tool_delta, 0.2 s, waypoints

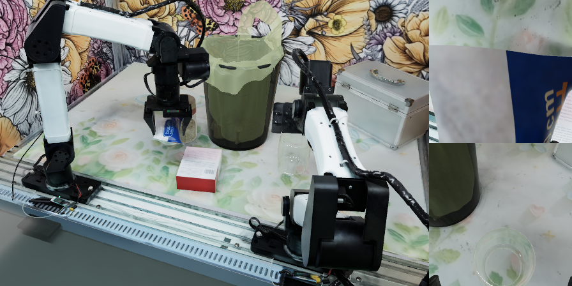R 203 486 787, 7 60 80, 100 1 -9, 93. L -116 552 850, -3 100 -1, 99 3 10, 70. Camera 668, 0 57 82, 100 0 0

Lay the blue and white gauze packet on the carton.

R500500500500500500501 L482530497498500496498
